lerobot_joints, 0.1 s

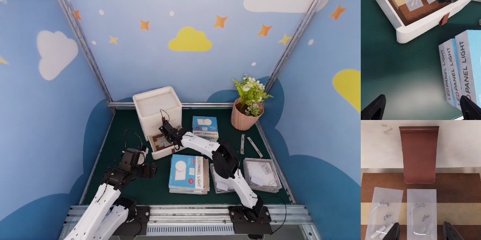R joints 51 136 117 -37 16 22, 412 122 85, 55 24 -80, 41 -91 1, 51. L joints -18 41 38 -51 10 -14, 188 215 149, 49 -33 -81, -20 -94 26, 92. Camera -127 59 897, 65 -1 -76, 0 -100 1
{"right_j1.pos": 50.7, "right_j2.pos": 135.9, "right_j3.pos": 117.1, "right_j4.pos": -37.2, "right_j5.pos": 15.6, "right_j6.pos": 21.6, "right_grip.pos": 55, "left_j1.pos": -17.9, "left_j2.pos": 41.4, "left_j3.pos": 38.3, "left_j4.pos": -51.3, "left_j5.pos": 9.7, "left_j6.pos": -14.3, "left_grip.pos": 99}

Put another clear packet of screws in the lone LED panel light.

{"right_j1.pos": 50.2, "right_j2.pos": 138.1, "right_j3.pos": 120.0, "right_j4.pos": -39.3, "right_j5.pos": 14.7, "right_j6.pos": 21.6, "right_grip.pos": 55, "left_j1.pos": -17.9, "left_j2.pos": 41.4, "left_j3.pos": 38.3, "left_j4.pos": -51.3, "left_j5.pos": 9.7, "left_j6.pos": -14.3, "left_grip.pos": 100}
